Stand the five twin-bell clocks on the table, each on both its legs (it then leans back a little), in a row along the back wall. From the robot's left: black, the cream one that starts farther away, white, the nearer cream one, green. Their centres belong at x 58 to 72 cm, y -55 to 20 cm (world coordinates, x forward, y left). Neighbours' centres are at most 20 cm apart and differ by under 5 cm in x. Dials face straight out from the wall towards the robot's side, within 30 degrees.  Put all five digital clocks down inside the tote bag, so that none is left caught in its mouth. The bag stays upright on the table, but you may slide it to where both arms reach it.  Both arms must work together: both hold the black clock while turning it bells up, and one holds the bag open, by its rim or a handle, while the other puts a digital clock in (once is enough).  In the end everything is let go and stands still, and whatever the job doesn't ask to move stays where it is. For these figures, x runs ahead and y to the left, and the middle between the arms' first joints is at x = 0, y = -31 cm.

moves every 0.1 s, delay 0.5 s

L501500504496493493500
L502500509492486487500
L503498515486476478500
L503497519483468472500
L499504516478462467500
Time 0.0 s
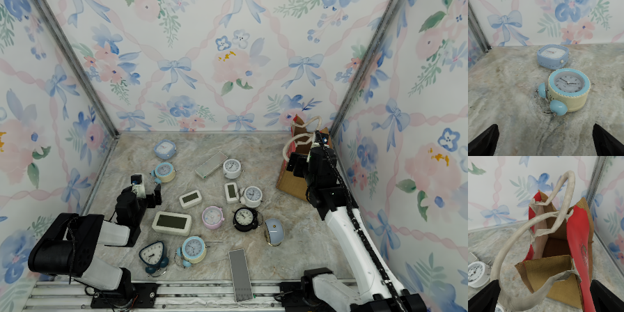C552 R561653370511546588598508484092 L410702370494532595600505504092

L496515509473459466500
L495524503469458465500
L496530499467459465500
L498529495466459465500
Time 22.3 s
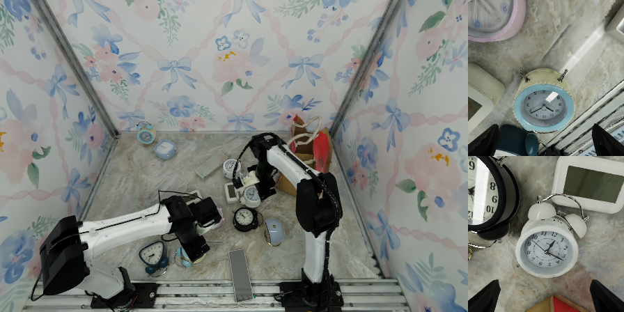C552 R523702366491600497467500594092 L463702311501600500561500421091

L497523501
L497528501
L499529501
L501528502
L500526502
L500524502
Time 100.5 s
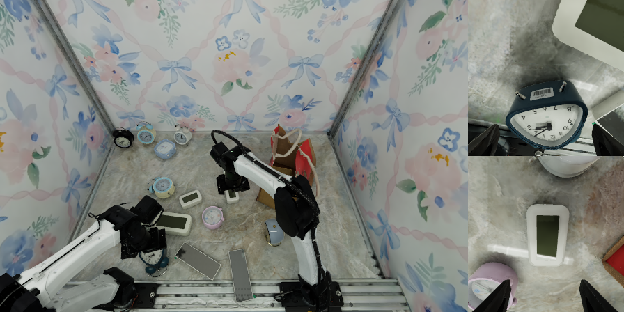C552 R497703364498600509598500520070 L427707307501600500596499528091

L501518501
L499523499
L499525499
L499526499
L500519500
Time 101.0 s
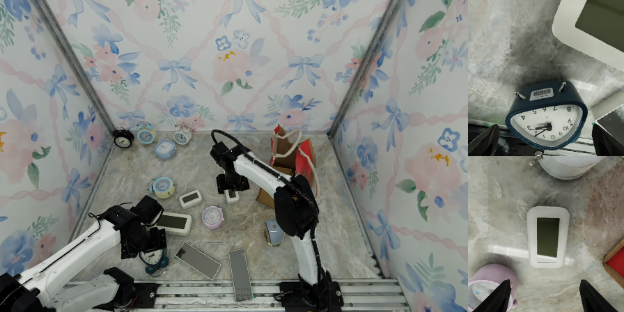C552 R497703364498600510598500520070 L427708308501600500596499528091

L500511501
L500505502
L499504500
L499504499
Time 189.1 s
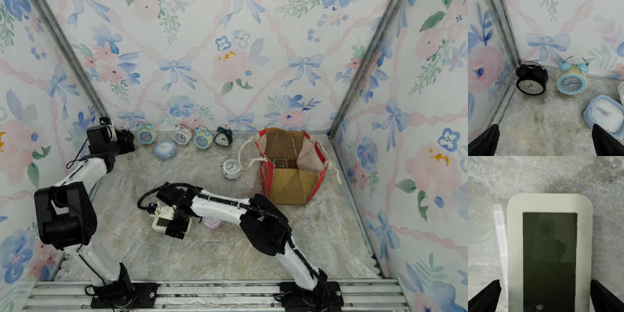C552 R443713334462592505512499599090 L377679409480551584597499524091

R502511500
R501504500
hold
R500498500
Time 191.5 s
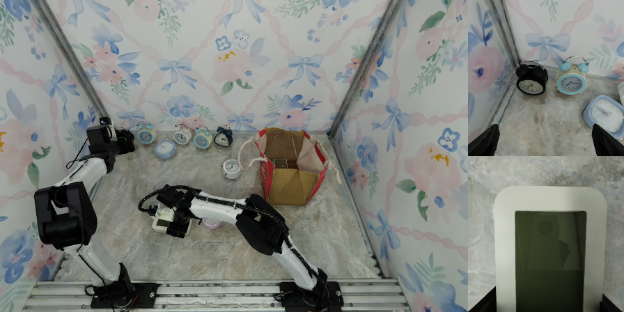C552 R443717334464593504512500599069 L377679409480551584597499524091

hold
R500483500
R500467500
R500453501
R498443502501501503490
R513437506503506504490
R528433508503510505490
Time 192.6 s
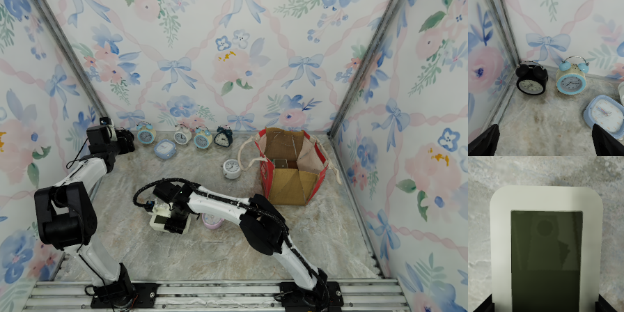C552 R443706334465594503512501599069 L377679409480551584597499524091

R564439525507527507490
R565442523506527507490
R566443523506527506490
R567442523506527506490
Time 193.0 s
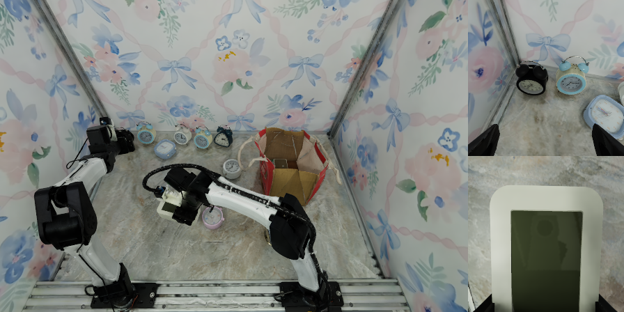C552 R460684337461591513529499596069 L377679409480551584597499524091

R566441523506527506490
R565436523507527507490
R567435525508527508490
R570437525507528507490
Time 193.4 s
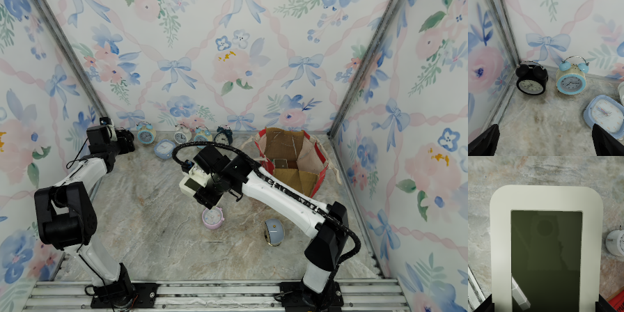C552 R480664345459587528553497585069 L377679409480551584597499524091

R574450531505529505490
R575462536503530504490
R571490546498531502490
R565513555493530501490
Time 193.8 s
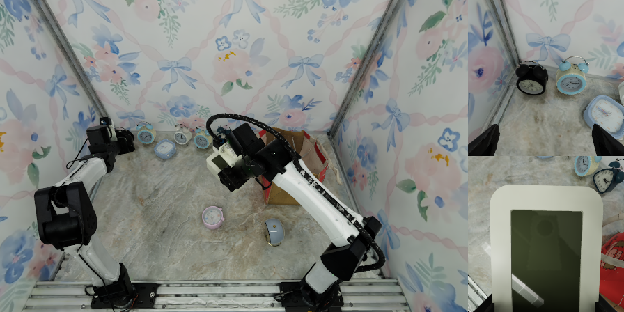C552 R500647352464583542574498567069 L377679409480551584597499524091

R557534561490528500490
R552541563490527500490
R542545555492522500490
R536544548493519499490
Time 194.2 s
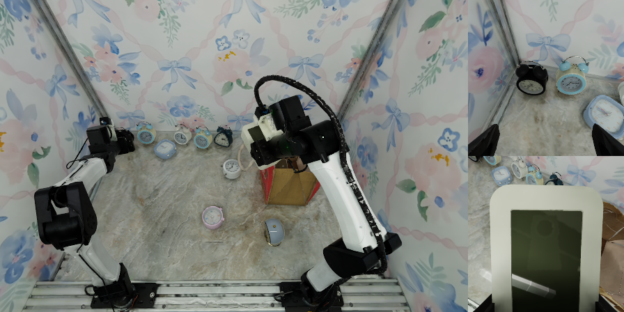C552 R526630363475578557592501540069 L377679409480551584597499524091

R523548533494513499490
R513555525494509498490
R506562517493505498490
R504561515494503498490
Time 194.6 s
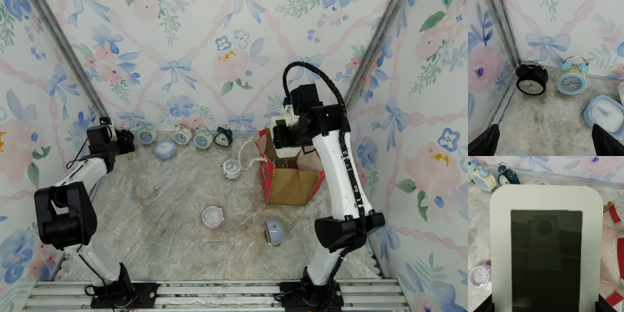C552 R544644380491587548599503512069 L377679409480551584597499524091

R504558514498503499490
R504560513500503499490
R504555511503502499490
R504543512507502500490
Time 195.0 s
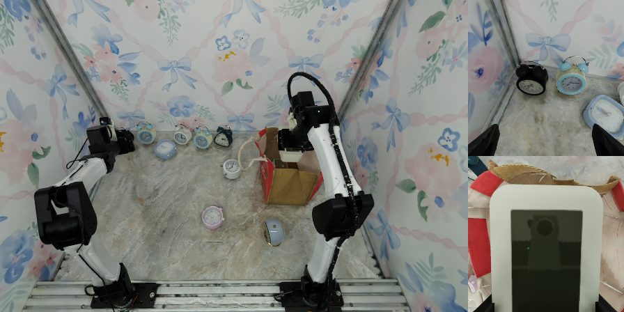C552 R549663383496594534600503503069 L377679409480551584597499524091

R503526516511502500490
R503515518512502500490
R502500519513502500490
R503498515509502500490
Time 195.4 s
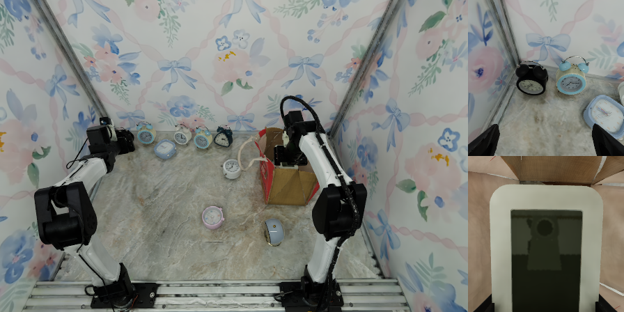C552 R549686381498598521600501502069 L377679409480551584597499524091

R503496511507502500516
R503496509506502500516
R503496508505502500512
R504497505504502500500
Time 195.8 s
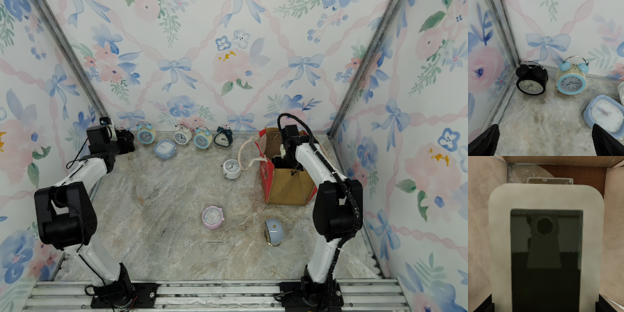C552 R549696382498597524600501502069 L377679409480551584597499524091

R503497503503501500500
R503498502
R501498501
hold
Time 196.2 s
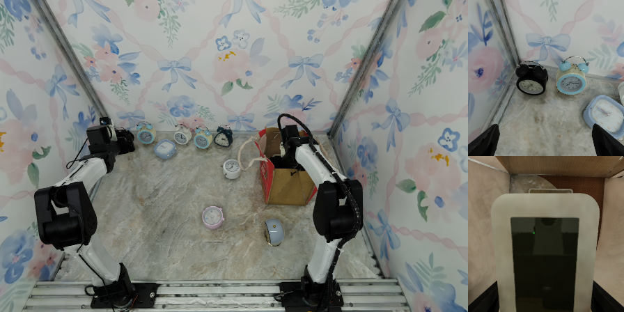C552 R549695384498596528600502501084 L377679409480551584597499524091

R500482502
R499463504
R499438507502500499500
R499427506504500499500
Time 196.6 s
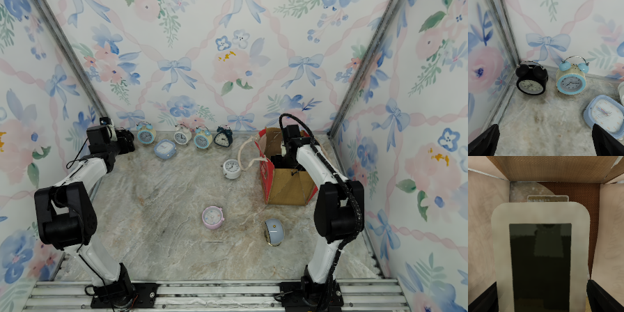C552 R550695385498595531600502500084 L377679409480551584597499524091

R500426498505500499500
R501428491505500499500
R501439482504500498508
R500448475503500498508
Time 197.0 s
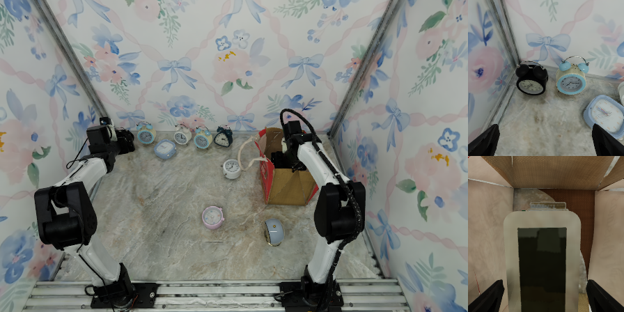C552 R549683388497593536600503500084 L377679409480551584597499524091

R500469456498501498504
R499476439496501498500
R497482436496500499500
R497487442497500499500
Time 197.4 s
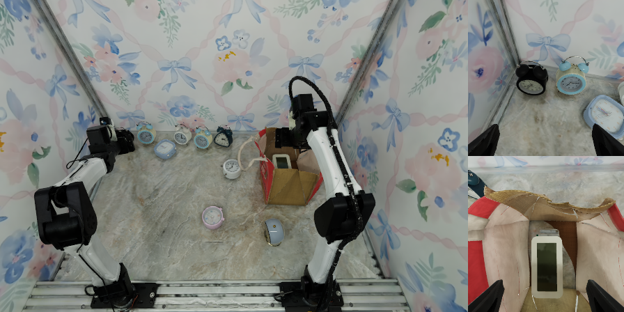C552 R549652390496586552600505501087 L377679409480551584597499524091

R499499466496500498500
R499509486495500498500
R498512499494500498500
R498513502495500498500
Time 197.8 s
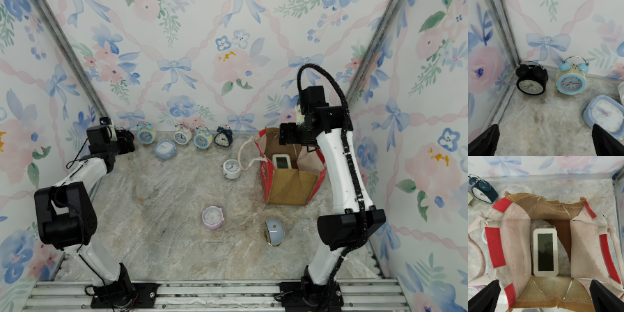C552 R550642376497585553600504500091 L377679409480551584597499524091

R498510503496500498500
R497510503496499498500
R497510503496499499500
R498508502497499499500
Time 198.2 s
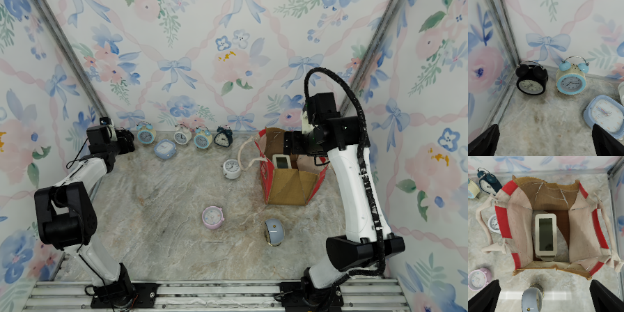C552 R550639367497585553600504500091 L377679409480551584597499524091

R500503501
hold
hold
hold
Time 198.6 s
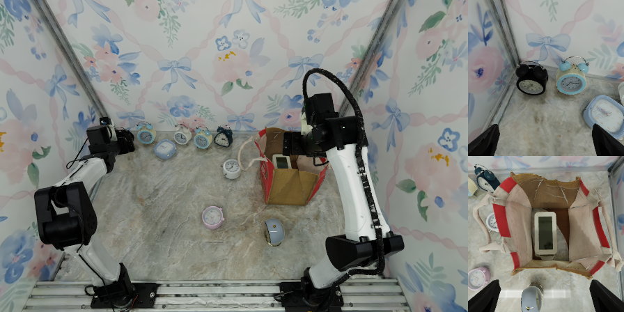C552 R550640367497586551600503500091 L377679409480551584597499524091

hold
hold
hold
hold
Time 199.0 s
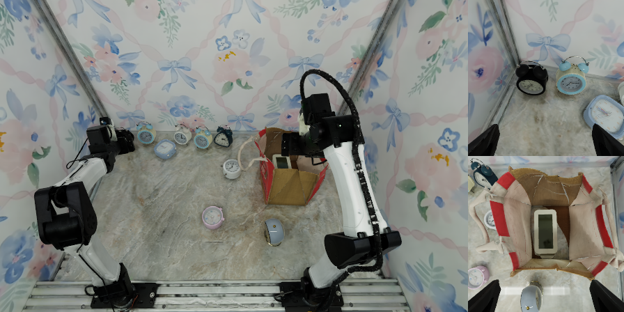C552 R550641367498587550600503500091 L377679409480551584597499524091

hold
hold
hold
hold
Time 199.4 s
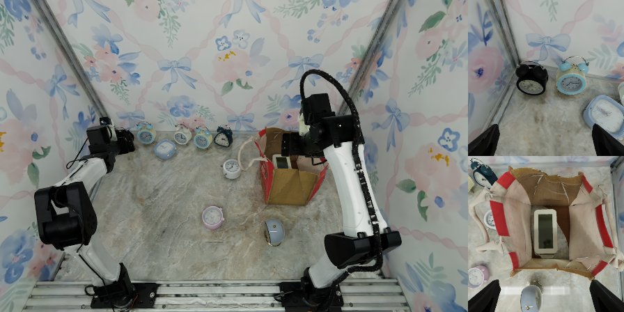C552 R550641367498587550600503500091 L377679409480551584597499524091

hold
hold
hold
hold
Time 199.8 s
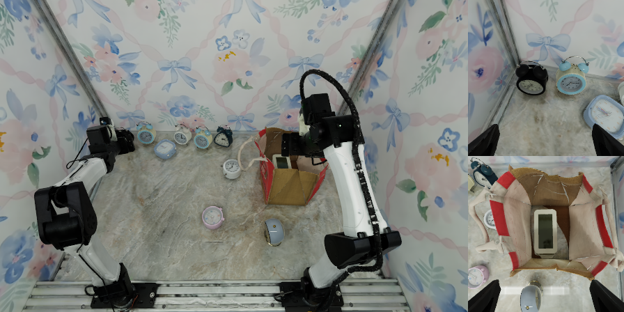C552 R550641367498587550600503500091 L377679409480551584597499524091

done
